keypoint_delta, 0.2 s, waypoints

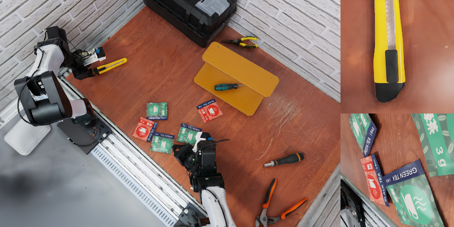R 16 895 139, -56 63 54, 44 78 -44, 0. L -340 892 470, 25 94 22, 40 11 -91, 48. Camera 957, 0 96 29, 100 0 0

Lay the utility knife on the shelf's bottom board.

R500500500500500500500500500 L501497502502502501499498509
